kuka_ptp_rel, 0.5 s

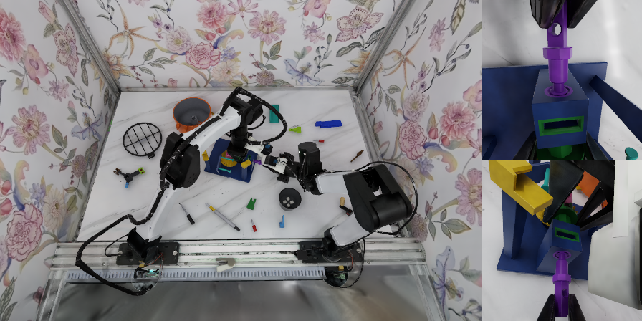R joints 17 89 25 29 -36 -49, 303 -103 70, 45 77 -46, 88 -28 38, 12. L joints -41 140 130 -85 8 69, 335 -7 73, -14 -5 -99, -94 32 11, 38. Camera -159 4 903, 50 -1 -87, -1 -100 0

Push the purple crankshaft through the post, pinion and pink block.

R: PTP_REL {A1 0.05, A2 0.07, A3 -0.03, A4 0.13, A5 0.02, A6 0.05}
R: GRIP(0.0)
L: PTP_REL {A1 0.00, A2 0.05, A3 -0.13, A4 0.16, A5 -0.01, A6 0.00}
L: GRIP(0.0)
